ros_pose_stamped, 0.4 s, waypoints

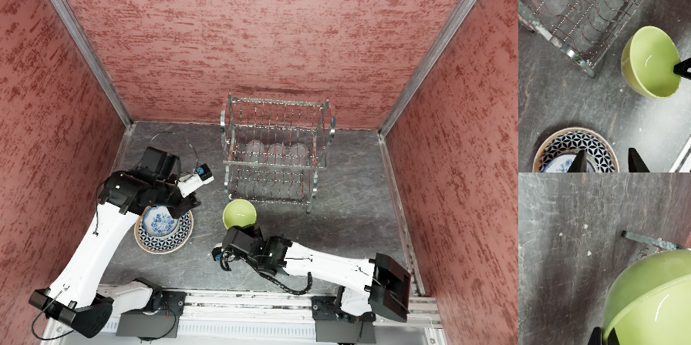R 195 14 148, 60 26 -76, 70 30 65, 5. L 244 162 281, 32 -40 -86, -82 -57 -4, 29. Camera -81 -11 991, 51 -1 -86, 3 -100 3
right_pose: {position: {x: 0.1954, y: 0.0145, z: 0.1485}, orientation: {x: 0.517, y: 0.783, z: 0.289, w: 0.190}}
right_gripper: {position: 0.0046}
left_pose: {position: {x: 0.2441, y: 0.1616, z: 0.2814}, orientation: {x: 0.852, y: -0.453, z: 0.242, w: 0.106}}
left_gripper: {position: 0.0292}

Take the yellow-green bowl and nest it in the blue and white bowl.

right_pose: {position: {x: 0.1980, y: 0.0661, z: 0.1641}, orientation: {x: 0.404, y: 0.823, z: 0.251, w: 0.310}}
right_gripper: {position: 0.0000}
left_pose: {position: {x: 0.2441, y: 0.1613, z: 0.2841}, orientation: {x: 0.850, y: -0.454, z: 0.244, w: 0.107}}
left_gripper: {position: 0.0297}
